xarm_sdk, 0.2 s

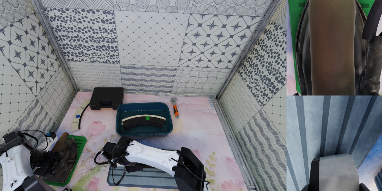R 197 29 78, 26 -30 -92, 96 17 22, 55. L 167 453 109, 23 -3 -97, -6 -100 1, 74. Camera -55 14 820, 69 1 -72, 4 -100 2
right.set_servo_cartesian([197.0, 29.5, 77.9, 166.4, 19.1, 95.3])
right.set_gripper_position(501)
left.set_servo_cartesian([166.7, 453.0, 109.2, 179.3, -13.6, -3.0])
left.set_gripper_position(676)

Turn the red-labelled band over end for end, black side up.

right.set_servo_cartesian([195.1, 43.6, 76.1, 167.8, 18.3, 95.7])
right.set_gripper_position(398)
left.set_servo_cartesian([166.6, 453.1, 109.2, 179.3, -13.6, -3.0])
